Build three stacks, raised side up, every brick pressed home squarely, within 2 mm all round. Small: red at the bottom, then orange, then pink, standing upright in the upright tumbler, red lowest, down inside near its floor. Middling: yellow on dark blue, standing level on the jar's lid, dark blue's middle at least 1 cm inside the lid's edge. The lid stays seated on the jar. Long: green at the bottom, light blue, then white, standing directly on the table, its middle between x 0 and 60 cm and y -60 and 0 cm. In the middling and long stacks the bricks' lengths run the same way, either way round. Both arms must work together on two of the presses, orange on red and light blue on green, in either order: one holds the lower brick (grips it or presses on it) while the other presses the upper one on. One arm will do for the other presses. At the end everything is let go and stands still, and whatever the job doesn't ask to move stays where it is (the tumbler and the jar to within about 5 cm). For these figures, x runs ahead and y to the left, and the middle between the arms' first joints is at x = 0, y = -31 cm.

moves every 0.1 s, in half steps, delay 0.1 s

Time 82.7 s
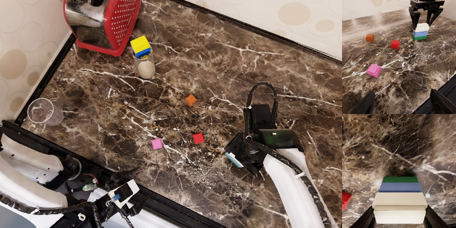C575 R554680260500600497571498429062 L481668242576539552555503417077

R498514492
R498514492
R498514492
R498514492
R498514492
R498514492
R498514492
R498514492
R502510490500502500490
R504508489
R503508488
R503508483
R504508480
R503508479
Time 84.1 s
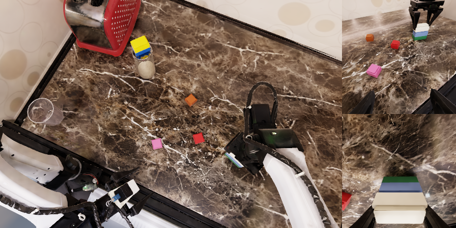C575 R554680260500600498571498429062 L481668242576539552555503417077

R504508476496502500490
R503508474493502499490
R504508471491502500490
R504508470491502500490
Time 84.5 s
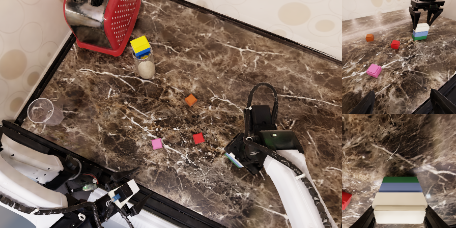C575 R554680260500600498571499429062 L481668242576539552555503417077

R504508470491502500490
R504508470491502500490
R504508470491502500490
R504508470491502500490
R504508470491502500490
R504508470491502500490
R504508470491502500490
R504508470491502500490
R504508470490500498490
R505506467490500498490
R505508467490500498490
R504506465488500499490
R505506463488502499490
R504506461488502499490
R504508461488502499490
R505506458487502500490
R505506458487502500490
R505506458487500500490
R505506458487500500490
R505506458487500500490
R503506459487502500490
R503506459487502500490
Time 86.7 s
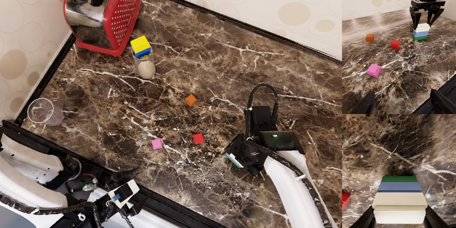C575 R554680259500600498571499429062 L481668242576539552555503417077

R502506462487500500490
R501506464487500500490
R502506466488500499490
R502506471488500499490
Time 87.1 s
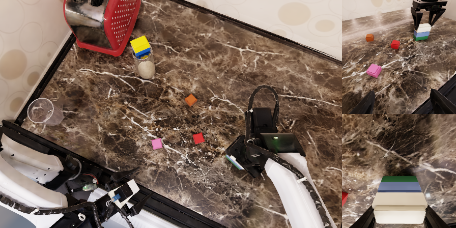C575 R554680258500600497571498429062 L481668242576539552555503417077

R502506471488500499490
R502506475488500499490
R501506479490500498490
R501506479490500498490
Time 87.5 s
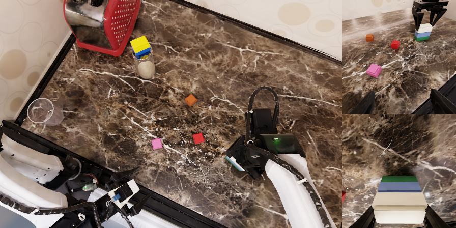C575 R554680256500600496571497429062 L481668242576539552555503417077

R501506482491500500490
R501516488497500499490
R500528496502500499490
R500536491499500498490
